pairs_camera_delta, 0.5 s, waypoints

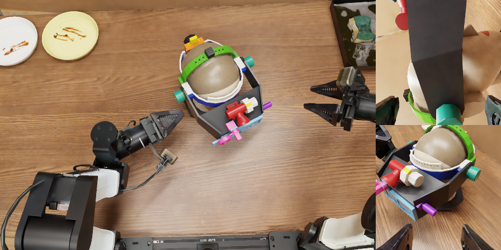R 280 -61 710, -85 -21 49, 39 -88 29, 42. L -27 -19 781, 87 -46 18, -14 12 98, 75. Camera 888, -3 -33 -94

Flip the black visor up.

R: position x=+0 y=+0 z=+0 rotation rx=+0.0 ry=-0.1 rz=+0.0 grip=+1 | L: position x=+19 y=+24 z=-2 rotation rx=-0.6 ry=+2.3 rz=+5.4 grip=+1
